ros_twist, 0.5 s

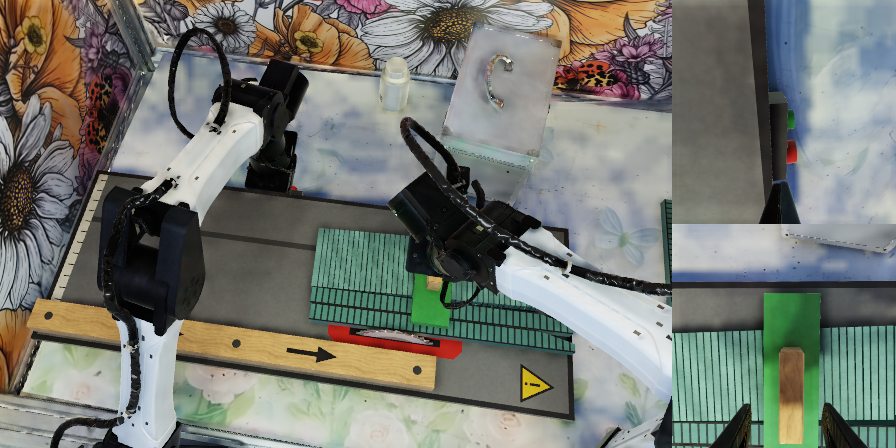R 298 -87 139, 41 -1 -91, -11 -99 -4, 47. L 446 162 82, 15 -2 -99, 98 -12 15, 0. Camera -37 37 896, 45 3 -89, 3 -100 -2

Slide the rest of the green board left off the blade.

right_twist: {linear: {x: 0.000, y: 0.000, z: 0.001}, angular: {x: 0.00, y: 0.00, z: 0.00}}
right_gripper: {position: 0.048}
left_twist: {linear: {x: 0.000, y: 0.000, z: 0.000}, angular: {x: 0.00, y: 0.00, z: 0.00}}
left_gripper: {position: 0.000}
